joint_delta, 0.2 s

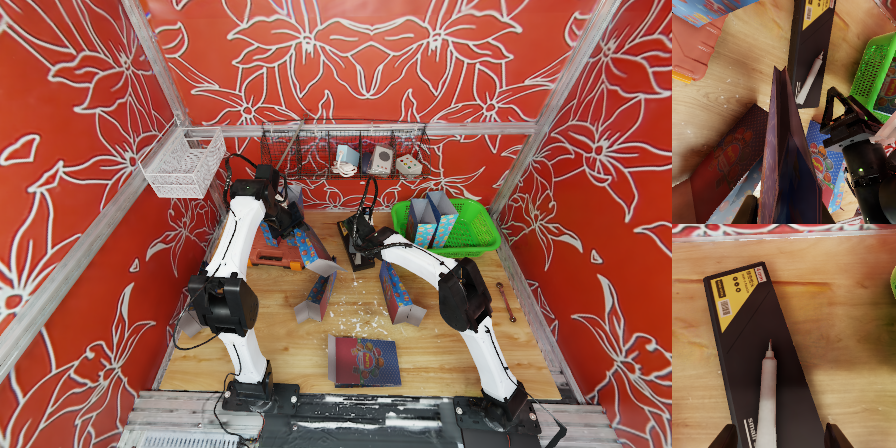R joints 44 132 113 -36 27 34, 471 35 113, 69 2 -73, 1 -100 -3, 51. L joints -3 103 111 -79 24 -32, 382 223 259, 29 -43 -86, 36 -78 51, 28. Camera -151 72 881, 67 6 -74, 7 -100 -2

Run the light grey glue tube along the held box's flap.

R508530539477520511499 L501500504504507502496
